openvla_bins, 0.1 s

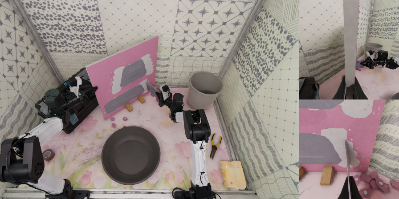R 51 -42 1069, -65 -55 52, 76 -50 42, 2. L -279 -60 805, 76 -54 37, 65 61 -45, 12. Camera 903, 3 -62 -78

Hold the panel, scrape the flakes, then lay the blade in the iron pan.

126 129 127 128 126 124 0 128 128 128 128 128 128 0
